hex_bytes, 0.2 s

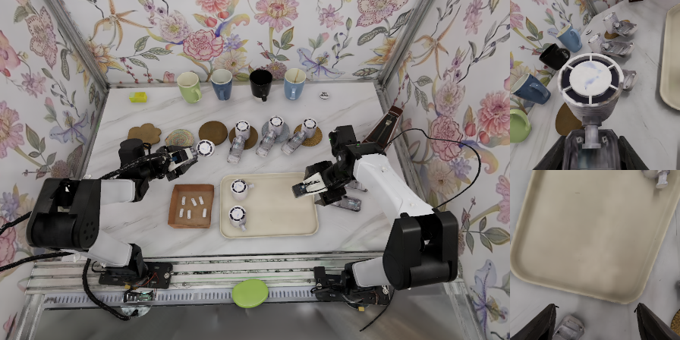R 174 773 380, -35 93 9, -37 -23 90, 73. L -202 773 502, 75 31 58, 38 52 -77, 42. Camera 878, 0 87 50, 100 0 0

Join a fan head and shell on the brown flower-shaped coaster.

6F17FF7F380184A8E239B6FC71779B881799705FFF
